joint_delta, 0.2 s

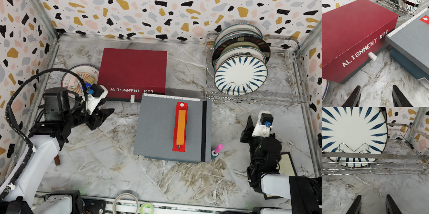R joints 3 88 10 63 8 -1, 351 -309 92, 97 -9 -24, -8 -100 5, 34. L joints 5 71 42 -16 38 31, 326 228 158, 61 -58 -54, -68 -73 1, 44. Camera -7 22 887, 43 2 -90, 8 -100 1

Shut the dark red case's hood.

R500500500500500500501 L504501499513507501501
